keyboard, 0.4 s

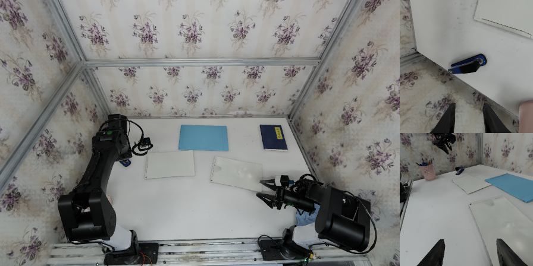R 272 770 346, -90 14 40, 42 10 90, 60. L -325 696 488, -25 87 43, 29 50 -82, 30. Camera 882, 1 76 65, 100 -2 0

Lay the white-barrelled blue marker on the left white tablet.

L> a38 r6 s31 k7 q4 x1
